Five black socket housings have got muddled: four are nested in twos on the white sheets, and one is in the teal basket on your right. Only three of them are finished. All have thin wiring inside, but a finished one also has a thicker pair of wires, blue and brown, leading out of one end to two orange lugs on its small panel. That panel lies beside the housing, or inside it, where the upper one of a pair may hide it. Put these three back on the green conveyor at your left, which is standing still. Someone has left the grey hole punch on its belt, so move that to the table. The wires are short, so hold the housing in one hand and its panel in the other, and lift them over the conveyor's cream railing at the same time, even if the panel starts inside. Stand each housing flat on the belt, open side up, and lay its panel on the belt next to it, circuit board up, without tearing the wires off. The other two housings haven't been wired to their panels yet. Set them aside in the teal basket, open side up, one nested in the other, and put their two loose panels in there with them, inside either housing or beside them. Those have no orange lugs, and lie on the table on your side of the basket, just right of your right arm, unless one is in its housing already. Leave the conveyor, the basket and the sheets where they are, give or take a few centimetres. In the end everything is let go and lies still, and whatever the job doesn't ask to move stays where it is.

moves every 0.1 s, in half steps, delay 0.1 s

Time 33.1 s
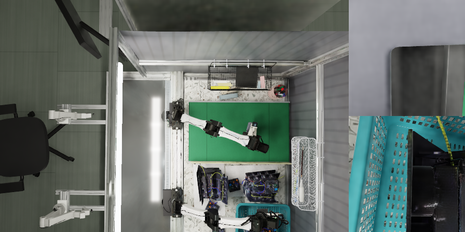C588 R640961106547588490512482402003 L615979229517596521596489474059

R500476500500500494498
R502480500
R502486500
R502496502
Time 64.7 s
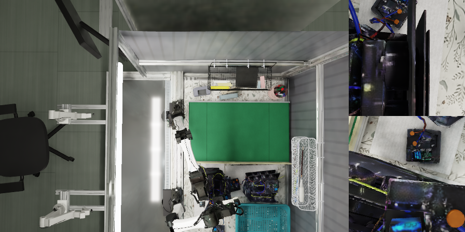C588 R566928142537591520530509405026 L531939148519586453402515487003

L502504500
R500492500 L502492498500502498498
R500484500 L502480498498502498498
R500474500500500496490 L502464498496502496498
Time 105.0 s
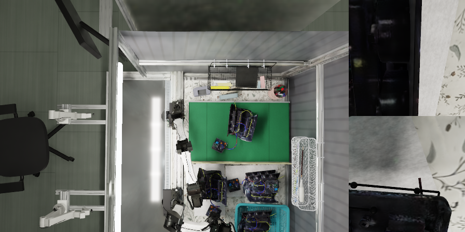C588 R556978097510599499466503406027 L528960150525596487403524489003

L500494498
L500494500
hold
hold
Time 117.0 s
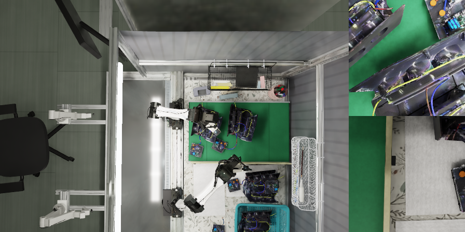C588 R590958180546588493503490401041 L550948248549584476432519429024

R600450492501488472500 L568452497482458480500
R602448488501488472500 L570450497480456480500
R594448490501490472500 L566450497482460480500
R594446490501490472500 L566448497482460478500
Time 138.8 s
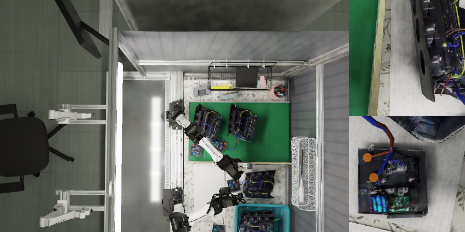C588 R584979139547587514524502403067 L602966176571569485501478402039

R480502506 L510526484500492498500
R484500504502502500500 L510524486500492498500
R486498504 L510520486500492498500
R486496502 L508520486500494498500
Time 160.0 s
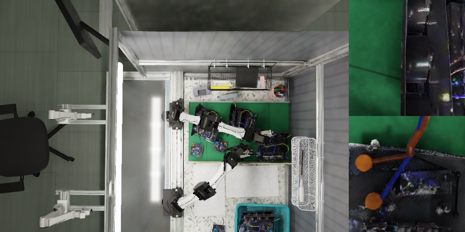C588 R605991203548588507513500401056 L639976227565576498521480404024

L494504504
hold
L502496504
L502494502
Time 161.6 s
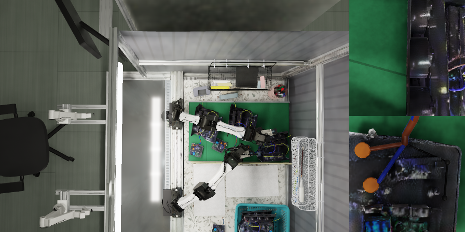C588 R603985202544590505514498401056 L638964230566575498521480404024

R490408406506540498500 L436430517506512506500
R494414396508546494500 L438462511508512508500
R504422402510548490500 L444494509508512510500
R506434408510548488500 L446516507508512514500
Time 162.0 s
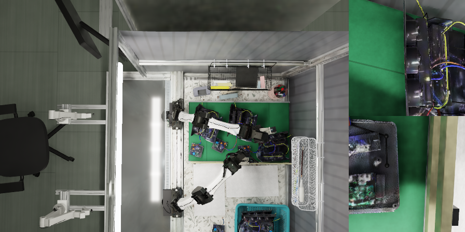C588 R598979187538592496499496400056 L630949233568573497516481403024

R502444410508546486500 L450518505508514512500
R500448410508546484500 L452510505506514510500
R502446410508546482500 L452502505506512508500
R506444412508546480500 L452498505506512506500
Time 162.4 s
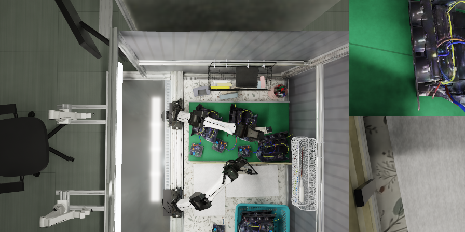C588 R593979171533593487478494403056 L621948235566575496511485402024

R506446410508546480500 L452502505506512506500
R506450410508546480500 L452506505506512506500
R506452410506546480500 L452508503506512506500
R506454410506546478500 L454508503506512506500
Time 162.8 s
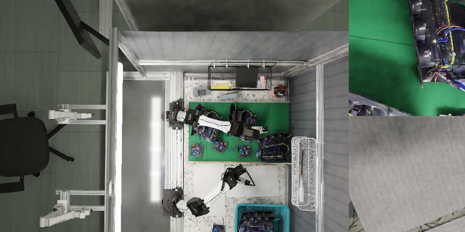C588 R589979156530594481460494409056 L614945236566575495506487401024

R513454440506534478500 L468512501506510506500
R511456438506534478500 L468510499506512506500
R511456432504536478500 L464512499506512506500
R502460414504542480500 L454512501506512508500
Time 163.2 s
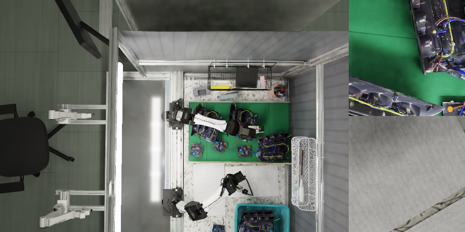C588 R587979147527594478449494414056 L610943237566575494503490401024

R502458406502546478500 L450508501506512506500
R498460408502544478500 L450506501506514504500
R498462410502544478500 L450510501506514506500
R496466410500544480500 L452512499506514506500
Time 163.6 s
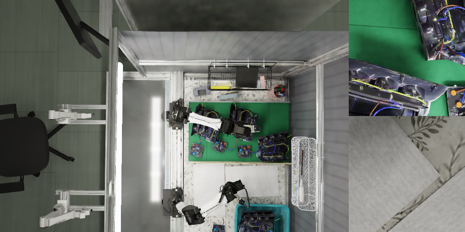C588 R582979132522594473434494425056 L602940239567574493498492400024

R498468408500544478500 L452512499506514506500
R498470412498542480500 L452514499506514506500
R498470410498542480500 L452514499506514506500
R500470410496544478500 L452514499506514506500
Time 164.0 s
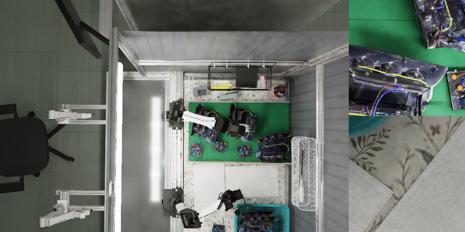C588 R578980118517594469420494440056 L595938240568573491494494400024

R498472410496542478500 L454516499506514506500
R498474410496542478500 L452516499506514506500
R500474408494542478500 L452516499506514506500
R502474412494540478500 L454518497506514506500
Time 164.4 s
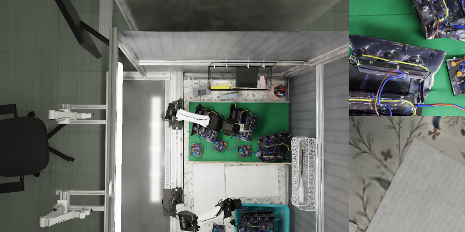C588 R573981104510594466410494456056 L587937242569572490489497401024

R500474410492540478500 L454518497506514506500
R498476408492540480500 L454518499506514506500
R496476408492540480500 L456520499506514506500
R494476408490540480500 L456520499504514506500
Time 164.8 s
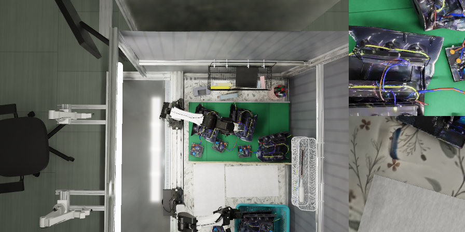C588 R568983090504593465404494474056 L580935243570571488484499401024

R492476416490536480500 L460522497504514506500
R495474426488532480500 L464524495504514508500
R499472434488528480500 L472524495504512508500
R507470450488520482500 L482526494504510508500
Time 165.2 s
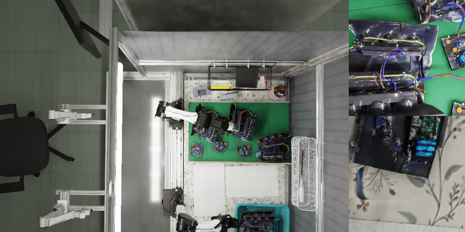C588 R563984080499593464401495489056 L574934244570570486479501402024

R507470456488518482500 L486528494504508508500
R507470458488518482500 L488526494502506508500
R505470458488518484500 L488524494502506508500
R507468460488518484500 L488524494502506508500
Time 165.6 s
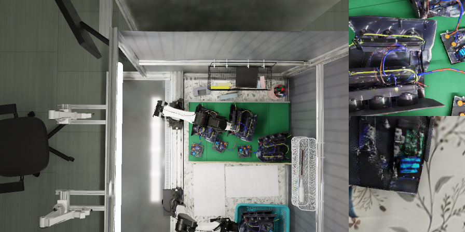C588 R561984076497593464400495495056 L572935244570569486478502403024

R509470462488516484500 L490524494502506508500
R507470462486516484500 L490526492502506510500
R507470462486516484500 L490524492502506510500
R507470464486514484500 L492526492502506510500
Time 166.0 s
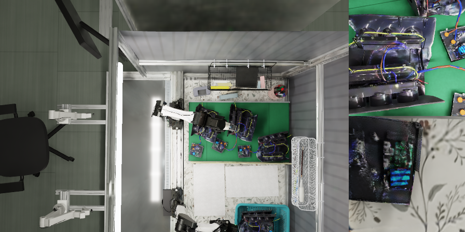C588 R559985074496593464400495500056 L570935245570569485477503403024

R511468468486512484500 L494524492502506508500
R515466472486510484500 L496524492500506508500
R518466474486508484500 L498524490500506508500
R518466474486508486500 L500524490500504508500
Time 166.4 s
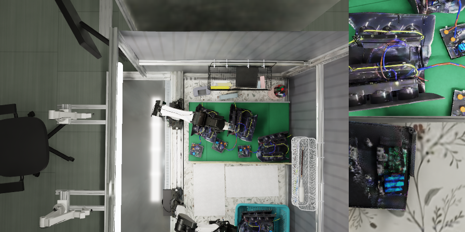C588 R559985073496593464400496501056 L569935245570569485476503403024

R516466476486508486500 L500524492500504508500
R516470478488508486500 L502520494500504508500
R516476484492506490500 L502514494500502506500
R514484490496504492500 L502510496
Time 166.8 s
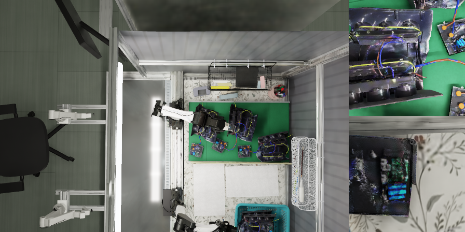C588 R559982070499591460400500504056 L569937244568572484474503403024

R510492494
hold
hold
hold
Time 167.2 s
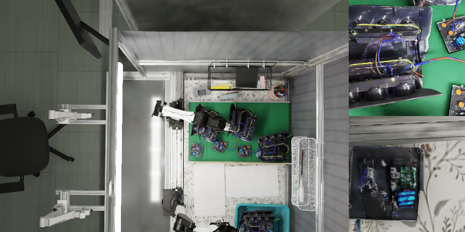C588 R561980069500591458400503505056 L569938244568572484474503403024

hold
R502514484500496502500
R503528464500492502500
R503548452500488502500
R501566454500486506500
R499572468502484508500
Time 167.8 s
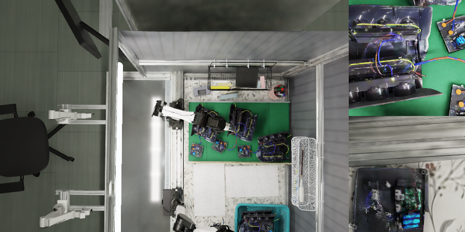C588 R560984061501590457400504505056 L569938244568572484474503403024

R504568484502484506500
R506560494502486504500
R504554502504490504500
R502548504504492504500
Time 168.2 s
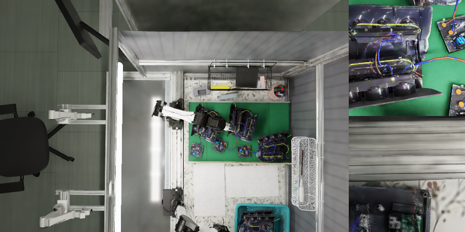C588 R561990059502590456400503501056 L569938244568572484474503403024

R498544506506494504500
R494544508506494504500
R492544508506494506500
R490542510506494506500
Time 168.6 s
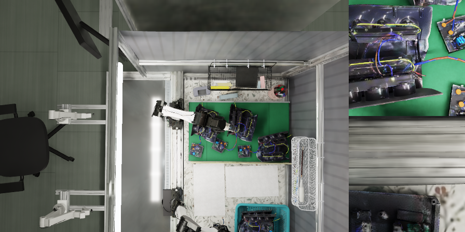C588 R562993058503589455400504501056 L569938244568572484474503403024

R492540510506494506500
R490540512506496506500
R490536512506496506500
R488534512508496508500
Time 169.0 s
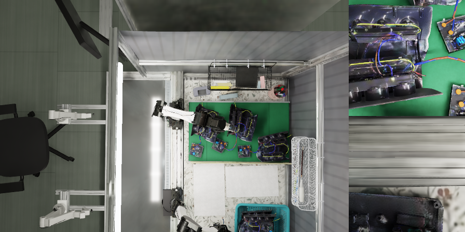C588 R562995058504589455400504500056 L569938244568572484474503403024

R488530512508496508500
R490528512506496508500
R490526512506496506500
R490526512506496506500
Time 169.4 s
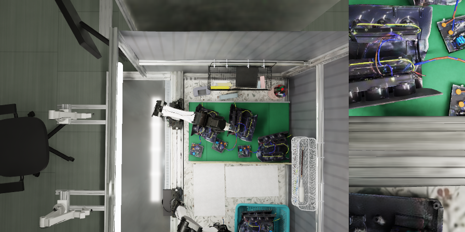C588 R562996058503589455400503500056 L569938244568572484474503403024

R490522512506496506500
R494516510506496504500
R498508506
hold
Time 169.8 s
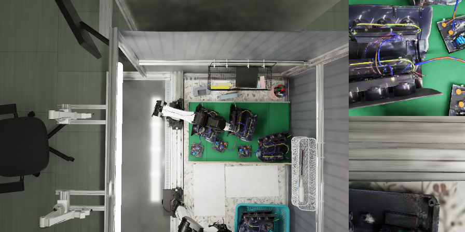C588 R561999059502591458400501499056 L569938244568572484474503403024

hold
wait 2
R500504498
R500510498
R500516498
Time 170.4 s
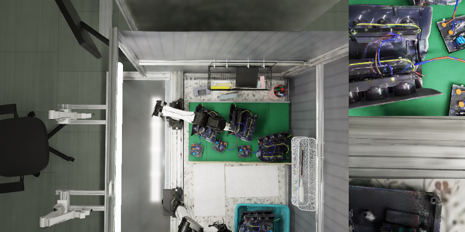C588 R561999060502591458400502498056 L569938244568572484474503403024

R498518500
R498516500500500500460
R498516500500500500460
R490516500500502506462
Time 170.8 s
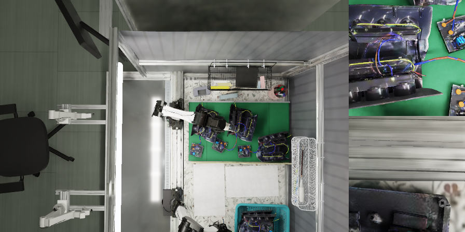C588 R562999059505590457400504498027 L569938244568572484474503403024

R488518502502502506474
R488516502502502506474
R488516502502502506474
R488518502502502506490
R488518502502502506490
R490500502502502506490
R492482500502502506490
R492456500
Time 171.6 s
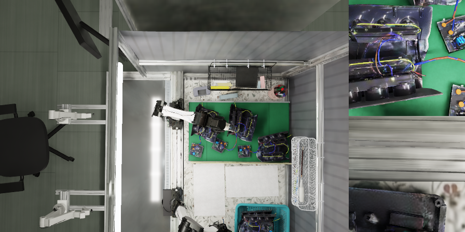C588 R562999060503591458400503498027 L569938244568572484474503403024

R494428500
R500416498
R500414496
R496438498
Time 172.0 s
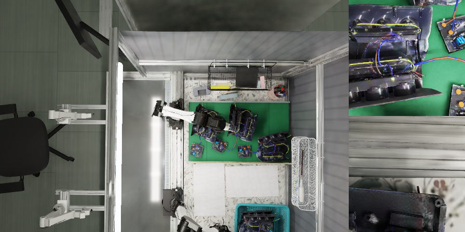C588 R562991060502591458400502498027 L569938244568572484474503403024

R494462500
R496474498
R502474496
R506474494496502494490
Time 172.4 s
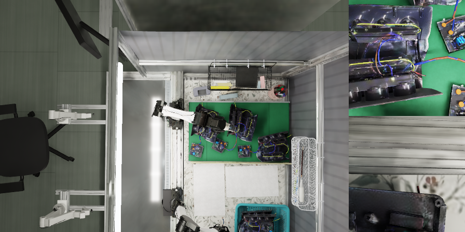C588 R560990060500591459400499498027 L569938244568572484474503403024

R506474494496502494490
R508476494496502494490
R506482494496502496490
R502490496
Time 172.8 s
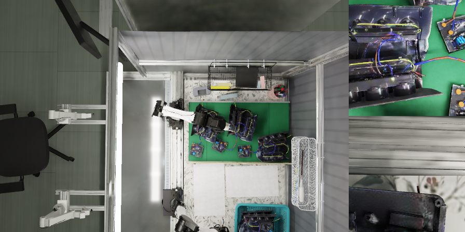C588 R561987060502591458400502498027 L569938244568572484474503403024

hold
hold
hold
hold
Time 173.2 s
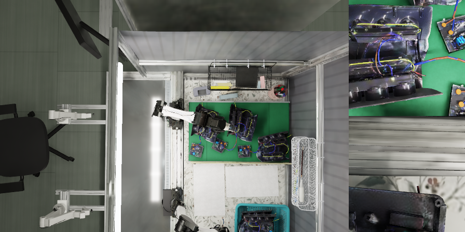C588 R561987060502591459400501498027 L569938244568572484474503403024

hold
R506476508500486502490
R512452520504472502490
R517428532506456504490
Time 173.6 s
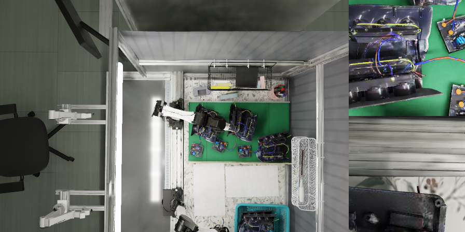C588 R562982060504590458400502494027 L569938244568572484474503403024

R517420542508448506490
R515426552512442510490
R513436554512440514490
R519444552514438514490
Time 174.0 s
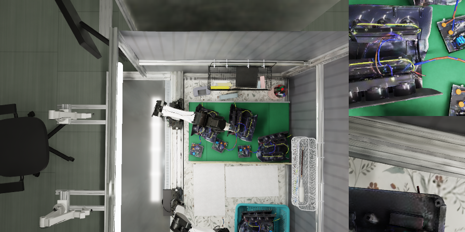C588 R565969064512591460403501474027 L569938244568572484474503403024

R527446549514436512490
R539448545514436510490
R549452541512436508490
R563462537512436508490
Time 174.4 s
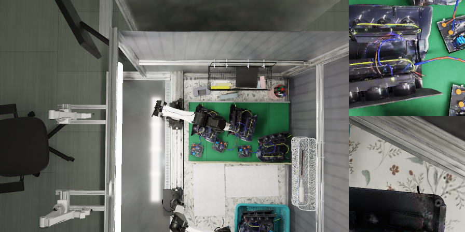C588 R571956069521592466414501449027 L569938244568572484474503403024

R575476535512434510490
R585486530512434510490
R589488530512434506490
R565500527512450504490
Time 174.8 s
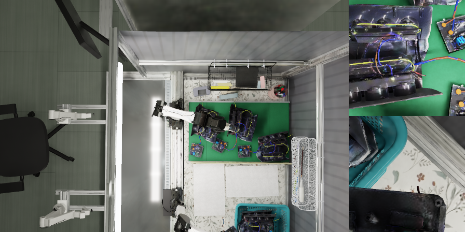C588 R583949071528592474430500428027 L569938244568572484474503403024

R567502527510448504490
R575502527510446504490
R594498524510440500490
R598502524510436498490
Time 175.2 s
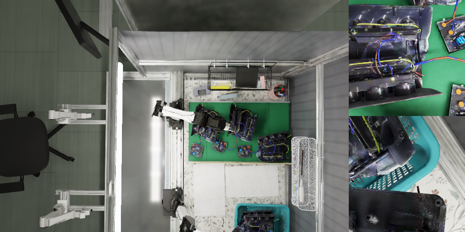C588 R595945072534592482449501414027 L569938244568572484474503403024

R594508524510434498490
R592514524510434496490
R590522522510434496490
R584528522510436494490
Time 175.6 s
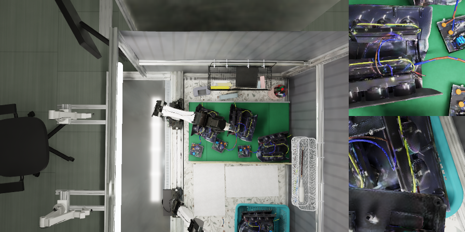C588 R607943074540591491471503404027 L569938244568572484474503403024

R562530521510448496490
R550538519510456498490
R544542519508460498490
R546542517508464496490
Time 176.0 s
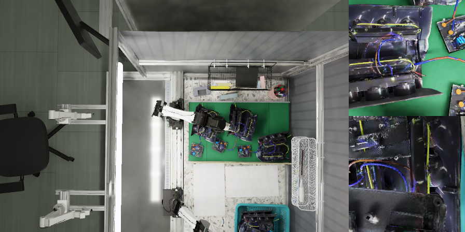C588 R615945075542591499490503401027 L569938244568572484474503403024

R542544515510468496490
R538534513510474496490
R532532511508482496490
R524532514508486496490
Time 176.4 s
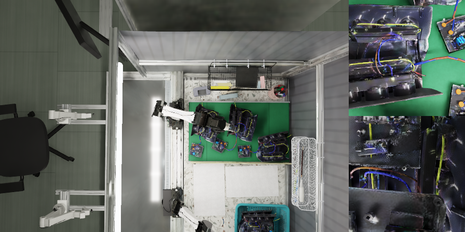C588 R617948075542591503499503400027 L569938244568572484474503403024

R518538516510488498490
R518540516510488498490
R520528514508490494490
R520518514508490492490
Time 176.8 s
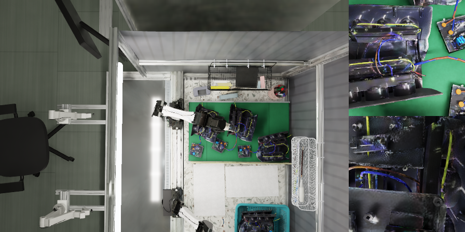C588 R617954075539592504500504400027 L569938244568572484474503403024

R518510514508490492490
R518500514508490490490
R516498514508490490490
R516498514508490492490
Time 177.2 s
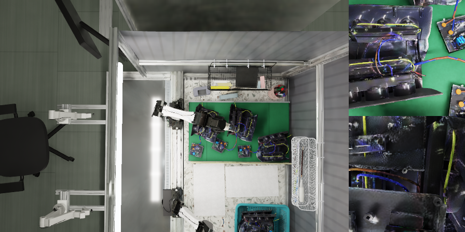C588 R618955075539592505501505400027 L569938244568572484474503403024

R514498514508490492490
R514498514508490492490
R512500512506492494490
R510500510504494496490
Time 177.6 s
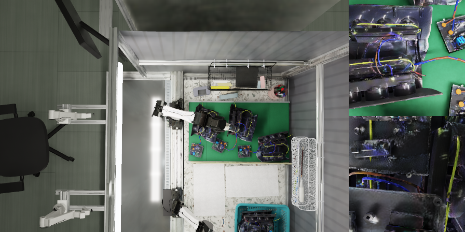C588 R619954076541591507504507400027 L569938244568572484474503403024

R504504506
R502504504
R500506502
R500504500
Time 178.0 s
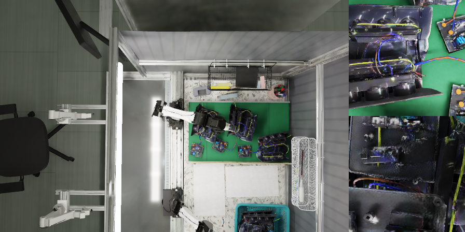C588 R620954077542590509505508400027 L569938244568572484474503403024

R500504500
R500504500
R500504500
R498504500
R498504500
R498504500
R498504500
R498504500
R500518498
R502530498
R504534498
R510516498
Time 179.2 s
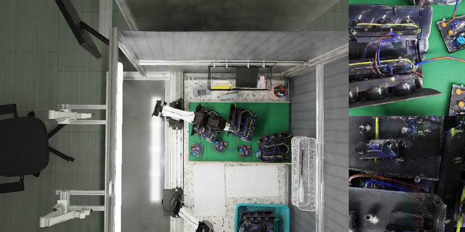C588 R619961078538592511505510401027 L569938244568572484474503403024

R512502496496502492490
R512494496496502490490
R508496496496502492490
R506486494496502492490
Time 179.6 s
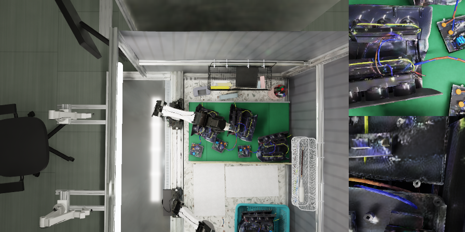C588 R619965078538592511505510401027 L569938244568572484474503403024

R506482494496502490490
R506482496496502490490
R504482498496502492516
R504482498496502492516
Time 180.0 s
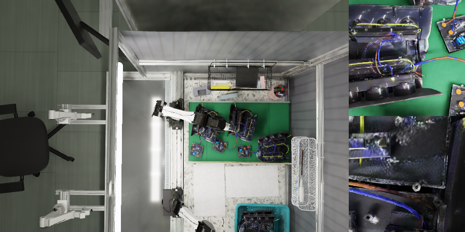C588 R620966077539591511505509401027 L569938244568572484474503403024

R504482496496502494514
R504488492496502494500
R502486490496502496500
R502486490496502496500
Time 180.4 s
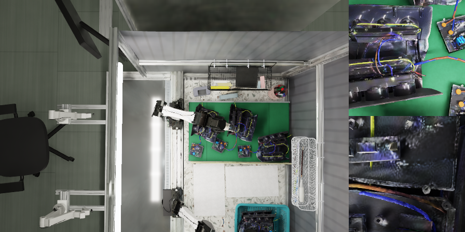C588 R620966078540591511506509401041 L569938244568572484474503403024

R502486492496504496500
R502486492496504496500
R502486490496504496500
R502486492496502496500
R502488494
R500492496
R500496498
hold
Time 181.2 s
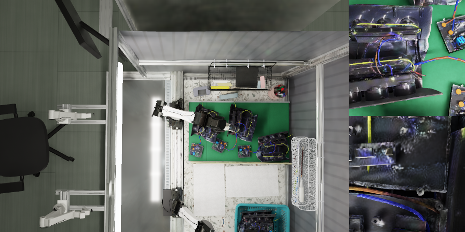C588 R621964078542590509506507400041 L569938244568572484474503403024

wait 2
R500486498
R500472496500500498500
R500442494500500496500
R498428496500500496500
